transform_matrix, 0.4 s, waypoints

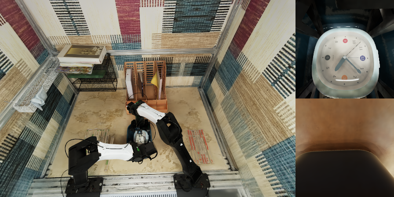R 308 -15 39, -19 0 -98, -2 -100 1, 86. L 219 -12 39, 65 0 -76, -2 -100 -2, 90. Camera -112 -59 915, 63 -1 -77, -3 -100 -1
right matrix: 0.982 -0.023 -0.186 0.308 -0.024 -1.000 -0.002 -0.015 -0.186 0.006 -0.983 0.039; gripper: 0.086
left matrix: 0.763 -0.024 0.646 0.219 -0.029 -1.000 -0.003 -0.012 0.646 -0.016 -0.763 0.039; gripper: 0.090

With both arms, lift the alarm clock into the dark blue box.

right matrix: 0.983 -0.019 -0.182 0.311 -0.019 -1.000 0.000 -0.015 -0.182 0.004 -0.983 0.043; gripper: 0.083
left matrix: 0.763 -0.025 0.646 0.207 -0.028 -1.000 -0.006 -0.011 0.646 -0.014 -0.764 0.051; gripper: 0.092
